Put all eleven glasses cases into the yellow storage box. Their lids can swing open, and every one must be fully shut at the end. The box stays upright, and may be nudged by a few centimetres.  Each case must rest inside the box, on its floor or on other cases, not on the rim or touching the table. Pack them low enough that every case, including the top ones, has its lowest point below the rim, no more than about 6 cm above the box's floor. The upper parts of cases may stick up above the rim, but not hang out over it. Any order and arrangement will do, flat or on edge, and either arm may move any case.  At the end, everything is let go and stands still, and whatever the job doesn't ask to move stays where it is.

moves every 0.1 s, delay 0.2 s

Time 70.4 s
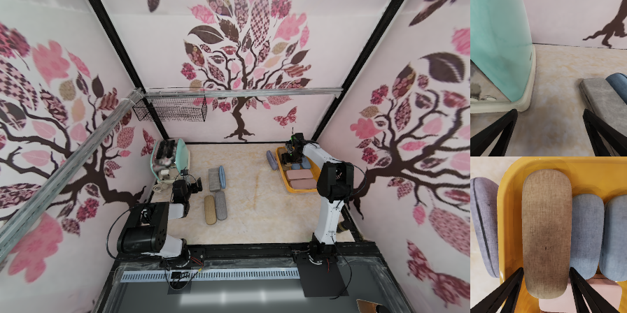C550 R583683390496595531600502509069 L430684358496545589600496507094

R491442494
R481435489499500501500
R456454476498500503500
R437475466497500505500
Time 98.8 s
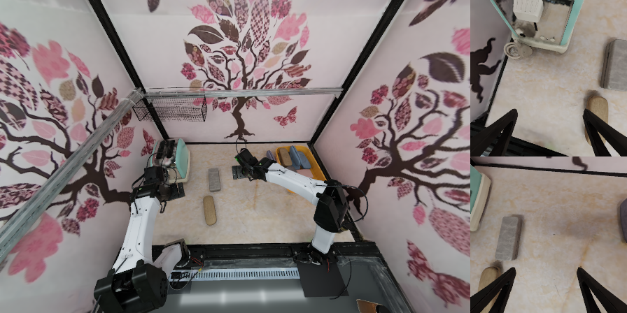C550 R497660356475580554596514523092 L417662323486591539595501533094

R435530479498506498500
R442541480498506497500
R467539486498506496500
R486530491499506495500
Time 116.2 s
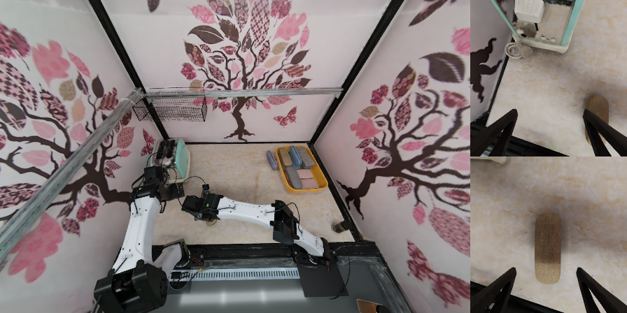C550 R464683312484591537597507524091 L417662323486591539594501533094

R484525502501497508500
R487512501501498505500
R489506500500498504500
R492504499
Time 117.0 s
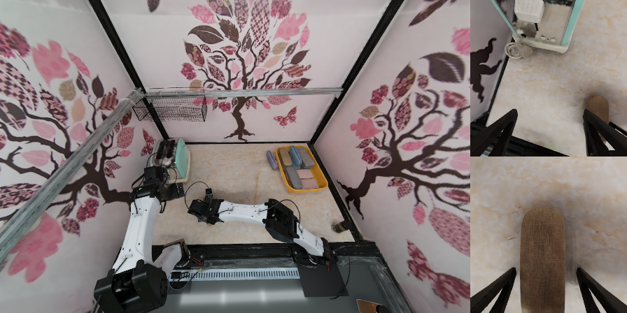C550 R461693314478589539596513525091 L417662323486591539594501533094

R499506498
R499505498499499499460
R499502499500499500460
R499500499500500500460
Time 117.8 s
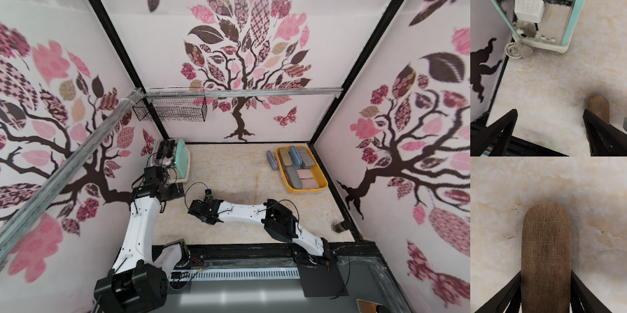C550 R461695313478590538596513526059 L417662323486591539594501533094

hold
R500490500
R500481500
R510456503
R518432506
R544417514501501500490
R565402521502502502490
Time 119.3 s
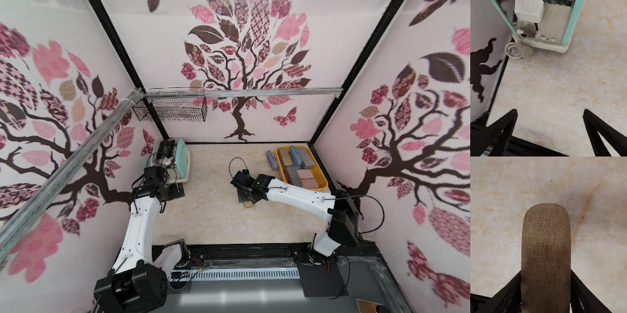C550 R517669329489593536598505517059 L417662323486591539594501533094

R578487525505497502490
R577489524505496501490
R576490524505495501490
R576491523505494500490
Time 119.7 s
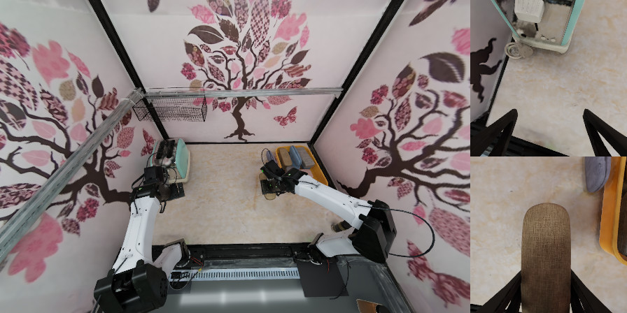C550 R542667337491592538599505512059 L417662323486591539594501533094

R575490524505493500490
R575490523505492499490
R574490523505492499490
R573490526506492499490
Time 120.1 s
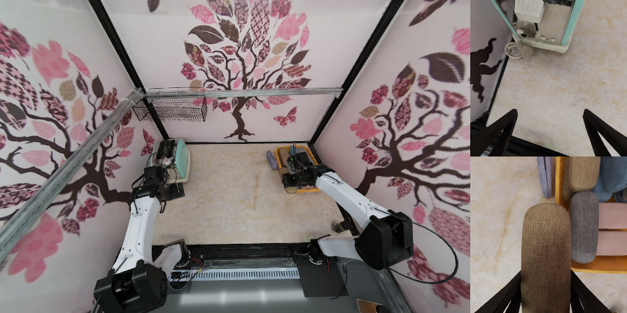C550 R576667345494592538600504507059 L417662323486591539594501533094

R573489530506492499490
R573487532506492498490
R563485529507492498490
R552485524506492498490
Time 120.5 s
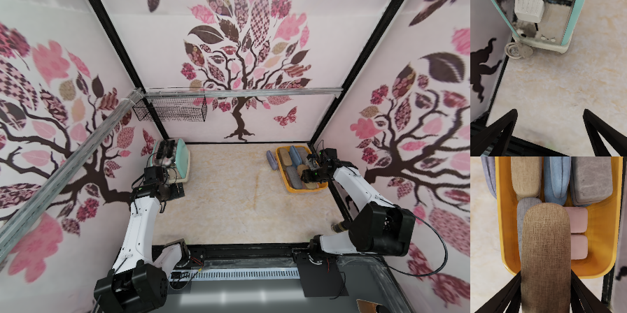C550 R604668353496593538600502504059 L417662323486591539594501533094

R527487514505492500490
R509488508504493501490
R497489504503494501490
R494489503503496502490
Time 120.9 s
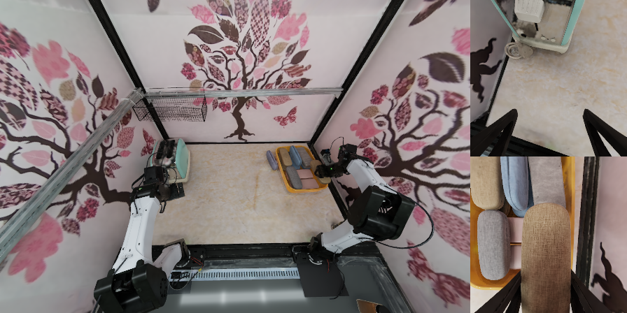C550 R619667358497592540600500507059 L417662323486591539594501533094

R495489504504497501490
R495489504504498502490
R495489504504498501490
R496490503503498501490
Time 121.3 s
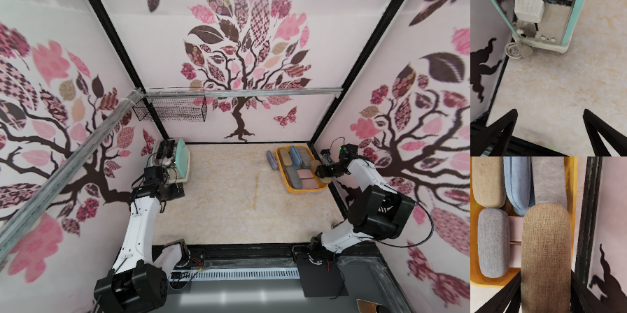C550 R618667358496592540599500510059 L417662323486591539594501533094

R497491503503499500490
R499493501
R499495500
R500495500
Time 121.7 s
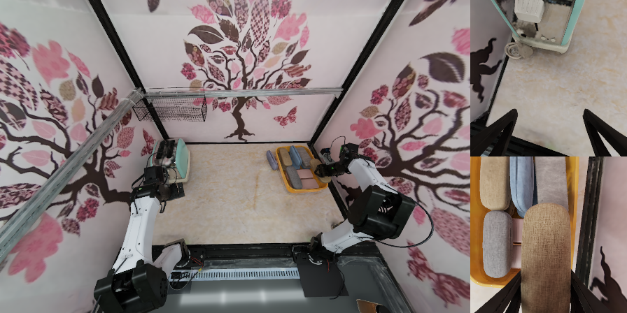C550 R618666359494591541599501511059 L417662323486591539594501533094

R500495500
R500497500
hold
hold
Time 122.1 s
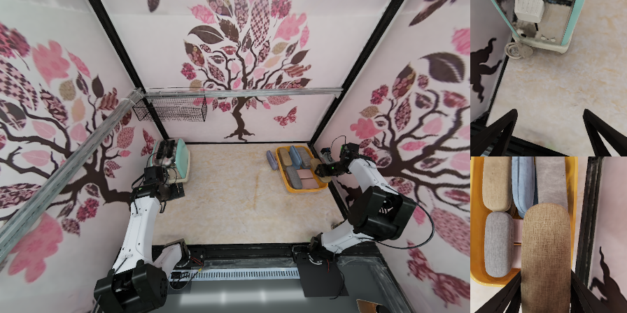C550 R618665359494591542599501511059 L417662323486591539594501533094

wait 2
R501503497492500499490
R502506494484500498490
R502522492479500498490
R501544488475500498490
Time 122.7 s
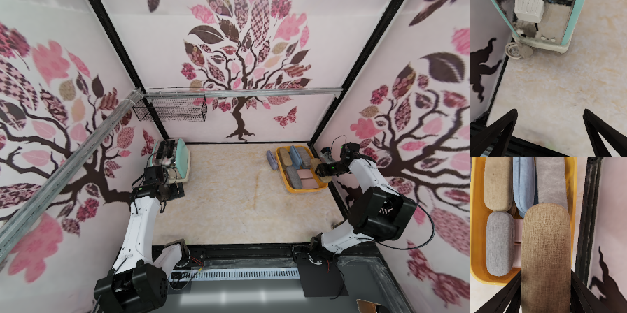C550 R618662359495591540599500511059 L417662323486591539594501533094

R498553483478500499490
R499547485484500500490
R499536489490500499490
R500533493493500499490
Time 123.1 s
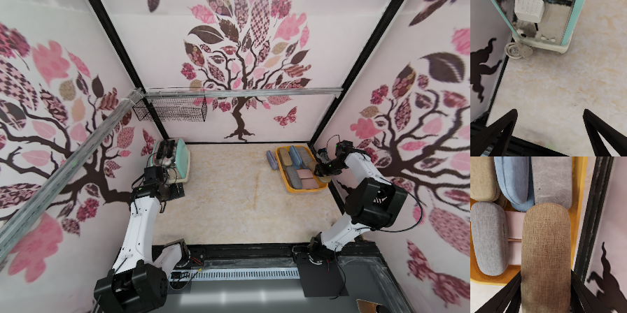C550 R618671358496597525599501512059 L417662323486591539594501533094

R500530499494500499490
R499528504495500500490
R498524510495500500490
R498519515495500500490
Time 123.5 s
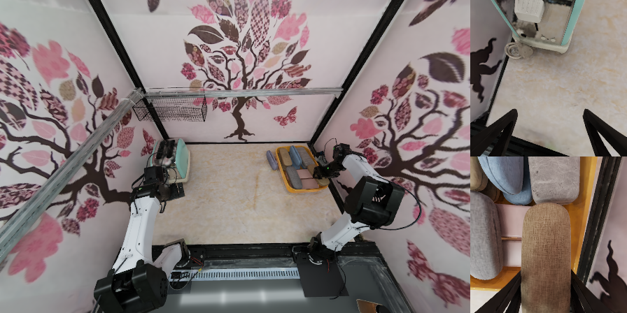C550 R618675358497597524599500512059 L417662323486591539594501533094

R499514513496501500490
R500511509497501500490
R500516502502501500490
R500522502508501501490
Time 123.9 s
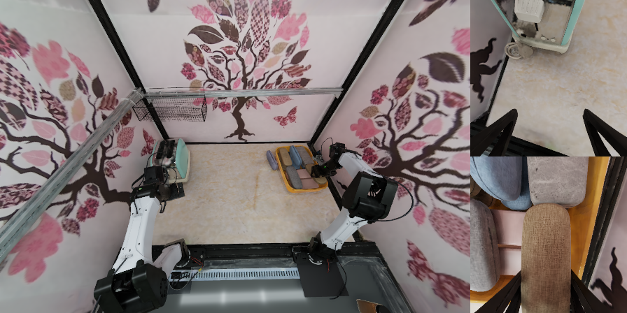C550 R618678361496597522599501513059 L417662323486591539594501533094

R500528501513501502490
R500525502518501502490
R502516506518500501490
R503515507515500501490
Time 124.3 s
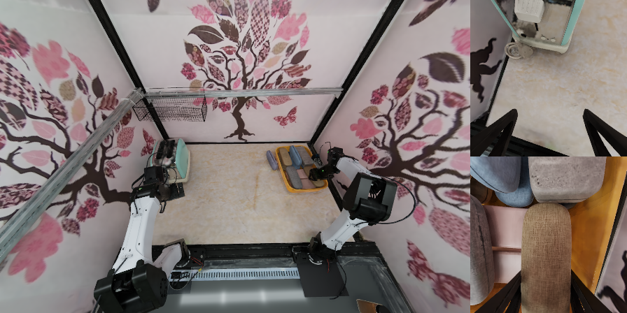C550 R617684360495595530599502512059 L417662323486591539594501533094

R502512507509500501514
R502510504505500500514
R502509502502500500513
R501510498
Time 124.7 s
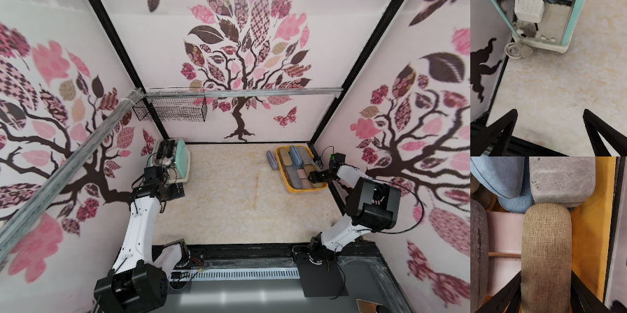C550 R617685362494591542599501512071 L417662323486591539594501533094

R499511495
R499512494
R499508494
R500504495
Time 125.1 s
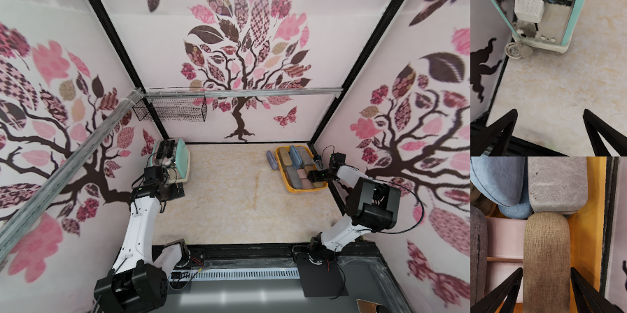C550 R617686363494590544599500512071 L417662323486591539594501533094

R501483497
R500464497
R498443500
R497426503501500499500
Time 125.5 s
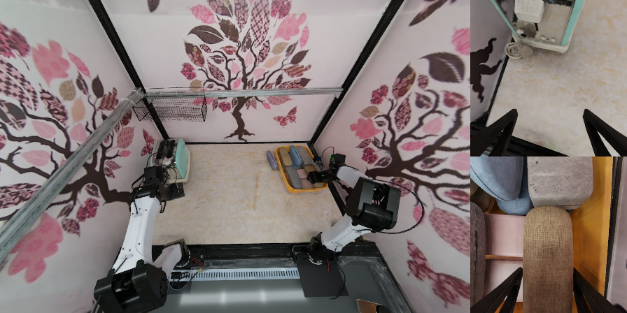C550 R617685361493591541599502512071 L417662323486591539594501533094

R479441510500499495500
R461464514497498493500
R439490524495498489492
R431500534496500485492
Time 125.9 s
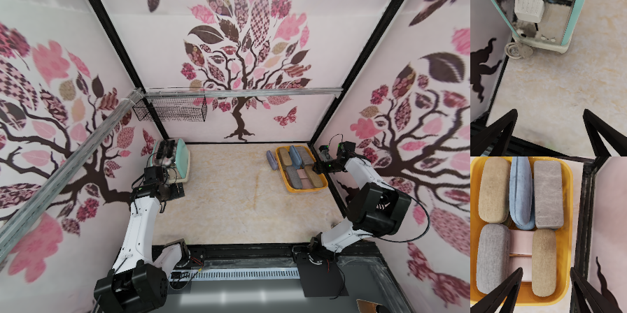C550 R616665367497588548599496513071 L417662323486591539594501533094

R433503544498503482495
R438504549500505480500
R442502550502506478500
R443500549504507477500
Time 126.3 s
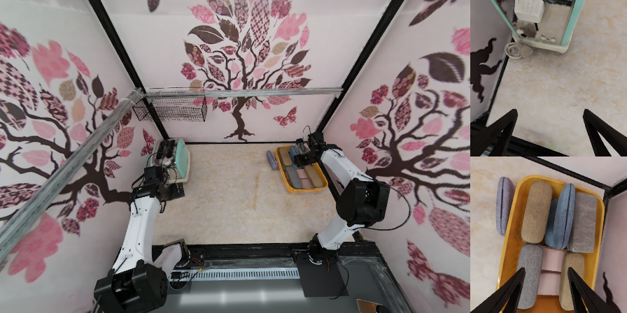C550 R589663379503589546596484524065 L417662323486591539594501533094

R447506544504506478500
R450513540503506479500
R470517526501506482500
R486517515500507486500
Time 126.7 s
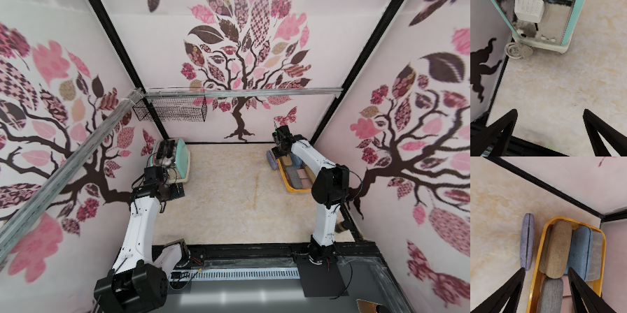C550 R566664396517584552591466524065 L417662323486591539594501533094

R502511502499506489500
R508503500500506492500
R507500500500505494500
R505501501500504496500
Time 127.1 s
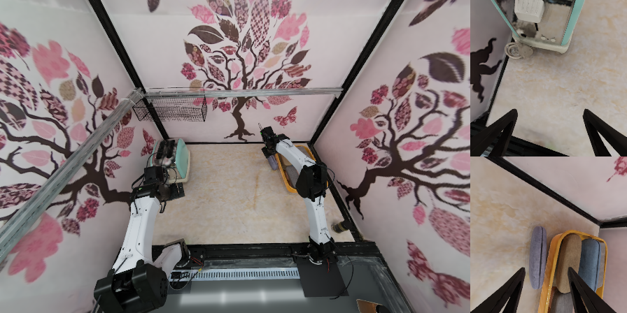C550 R557669402527582551587457524065 L417662323486591539594501533094

R504502501500504496500
R504505500500503496500
R503506500499503497500
R503504499
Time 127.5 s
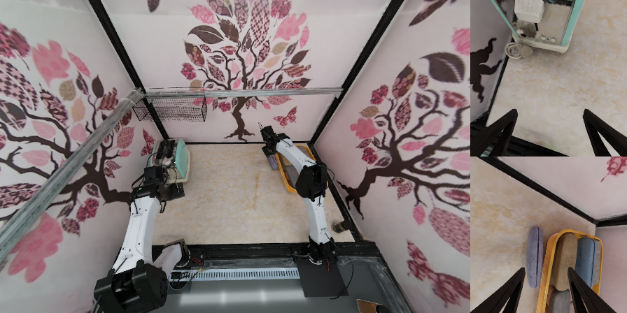C550 R559668402530580551587454521065 L417662323486591539594501533094

R501502500
hold
R500498501
hold
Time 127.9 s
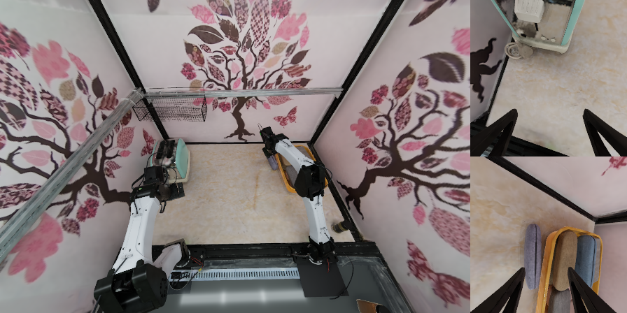C550 R560669402533580550586453520065 L417662323486591539594501533094

hold
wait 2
R496512511502499500500
R493524521503499501500
R493529523503499501500
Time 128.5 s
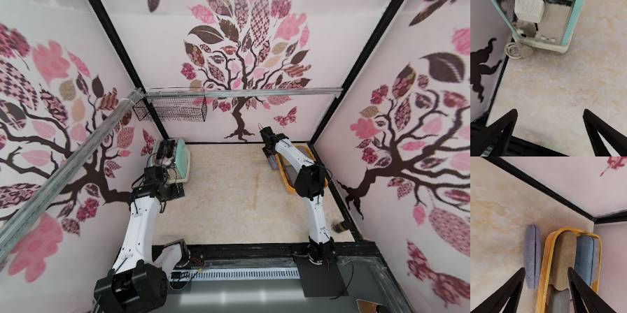C550 R560669402533580550586453519065 L417662323486591539594501533094

R494528520503498500500
R495514512503498500500
R496501509504498501500
R498498506503499501500
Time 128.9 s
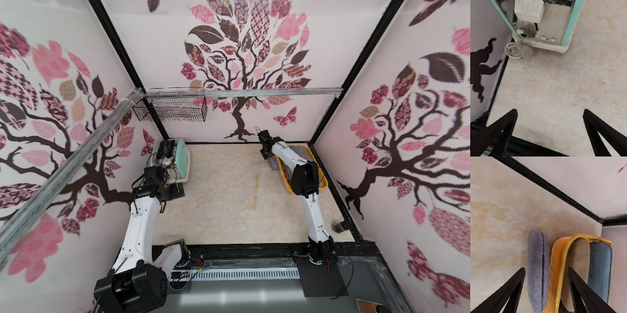C550 R558678407533580550586453519064 L417662323486591539594501533094

R499499504
R499499502
R498499502
R499499502
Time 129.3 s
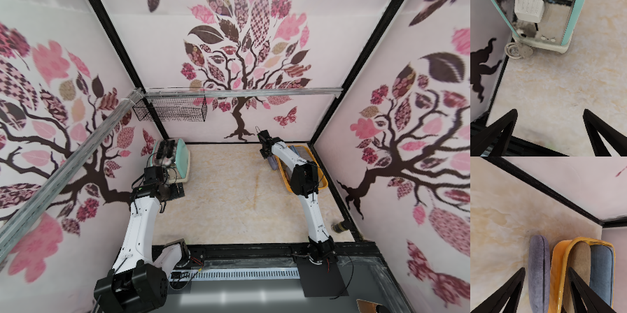C550 R557678408532579552587453518064 L417662323486591539594501533094

hold
R500507500
R499513499
R500528498
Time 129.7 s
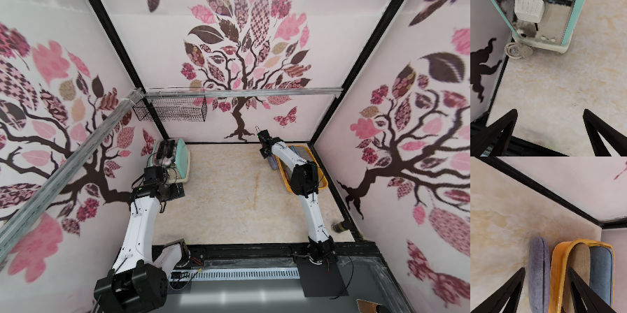C550 R557678409531579553586453518064 L417662323486591539594501533094

R500538499
R499534500
R498526503
R498514505
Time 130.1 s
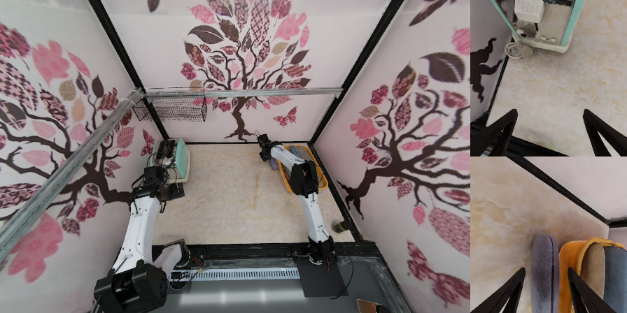C550 R558687408532579552586453519064 L417662323486591539594501533094

R499509503
R499508500
R500508498
R500508497
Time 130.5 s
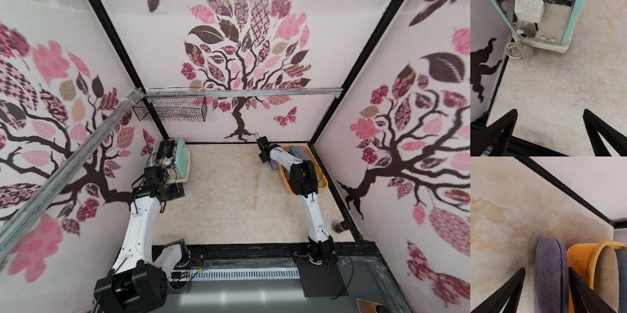C550 R557690409531578554586453518064 L417662323486591539594501533094

R500508497
R500507497
R500506498
R500505498499500499460
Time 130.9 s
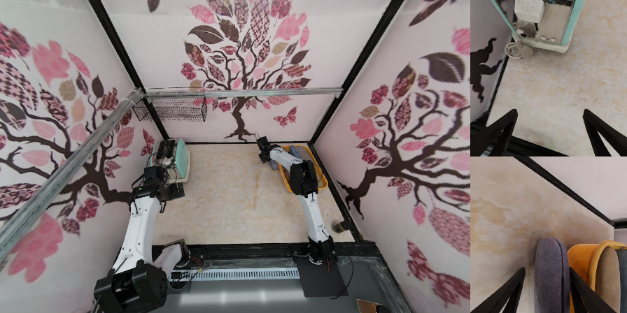C550 R557690409531578554586453518064 L417662323486591539594501533094

R500502499499499500460
R497504498498499502460
R498504498498499502460
R497504497498499501460
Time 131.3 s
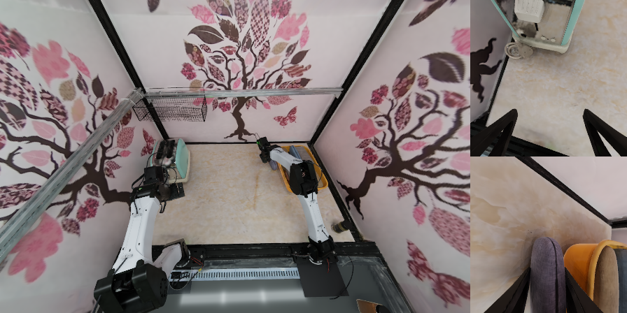C550 R558691409533577554585451517047 L417662323486591539594501533094

R498504498
R498504498
R495501496
R490497494
R488481487
R485465480
R485439471499500504490
R489413464500501506490
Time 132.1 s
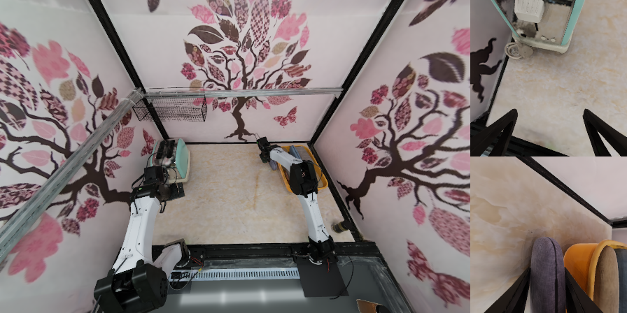C550 R557691408533578553586452518047 L417662323486591539594501533094

R506398463502504511490
R522391465505507515490
R548412463506509519490
R572440459504510520490
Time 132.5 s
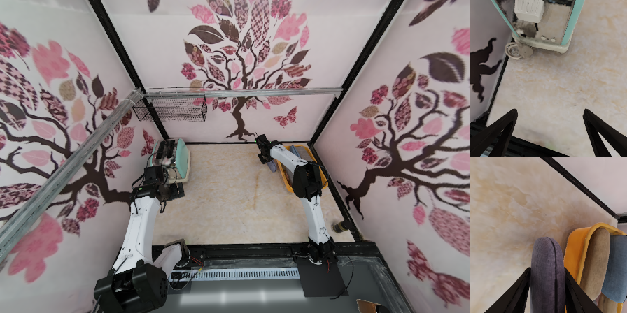C550 R552674395523586546590463524047 L417662323486591539594501533094

R589468455501510521490
R588477462504509522490
R578475468508505520490
R571471472511502517490
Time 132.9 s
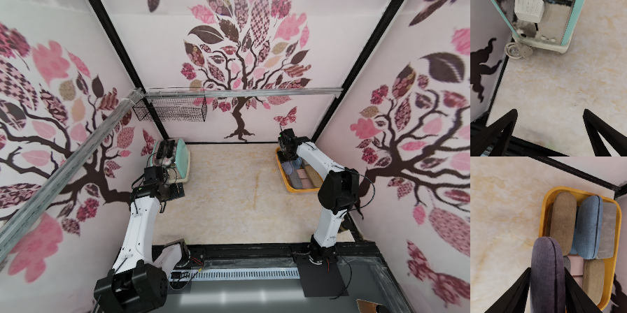C550 R580666378509592537598486511047 L417662323486591539594501533094

R552468483512498510490
R537471490512496504490
R517475499511494500490
R504477502509494498490
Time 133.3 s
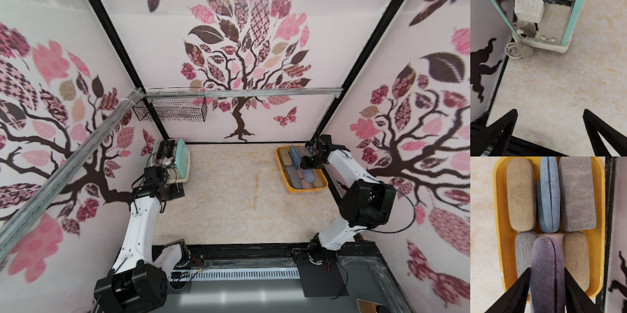C550 R600664368497593538600502502047 L417662323486591539594501533094

R503476505509496496490
R504475505509498495490
R505475505509499495490
R506475505509499495490
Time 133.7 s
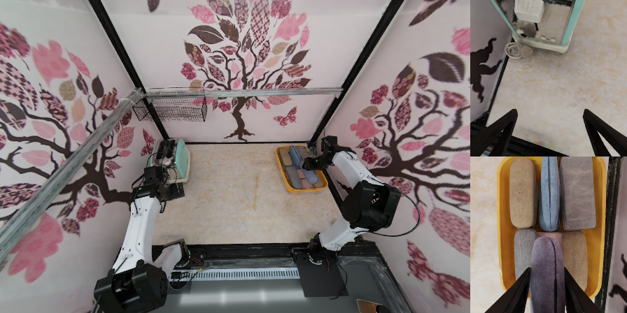C550 R601664367492592539600506507047 L417662323486591539594501533094

R506478505508500495490
R505484505506500496490
R505493504503501497490
R503498503
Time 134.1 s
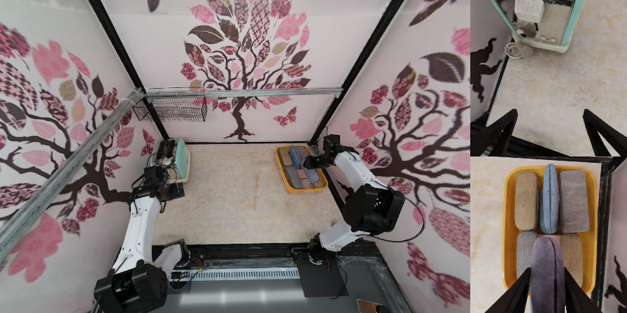C550 R601659368494589545600503508047 L417662323486591539594501533094

R502499502
R501499502
hold
hold
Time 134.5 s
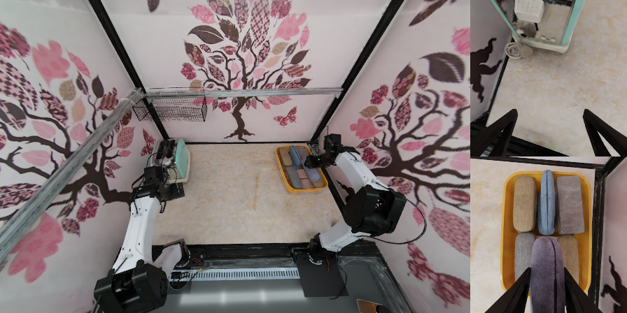C550 R602659368496589545600501508046 L417662323486591539594501533094

hold
hold
hold
hold
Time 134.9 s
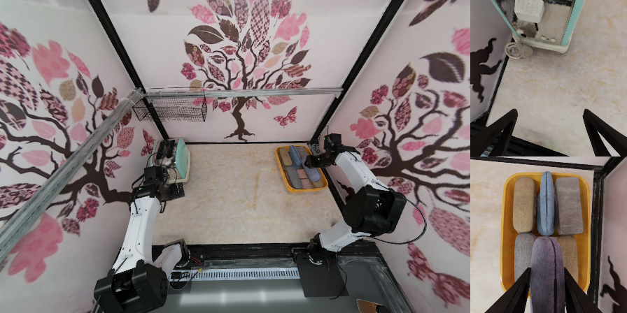C550 R602658369496589546600500508046 L417662323486591539594501533094

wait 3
R501504501500500493490
R503506502500501485490
R505525502500501475490
R505545501500502470490
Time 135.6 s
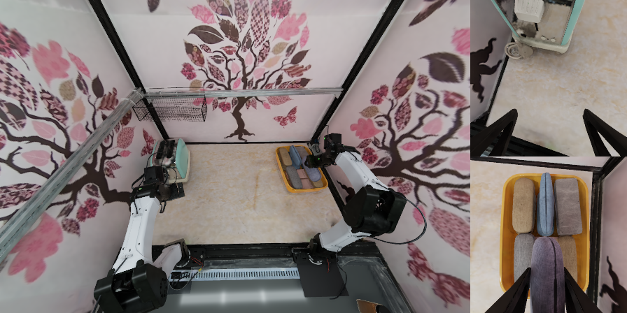C550 R603658369501588547600496507046 L417662323486591539594501533094

R507555497499502476490
R511549499501502484490
R512531506504502490490
R509525507504502494490
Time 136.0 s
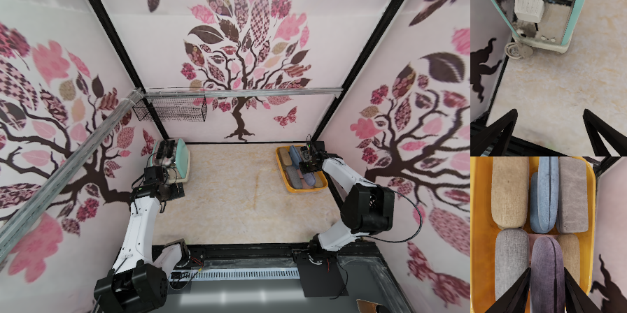C550 R601673368518588544596475509046 L417662323486591539594501533094

R506522504502501496490
R504522500500501497490
R503521497
R503519495498500498490
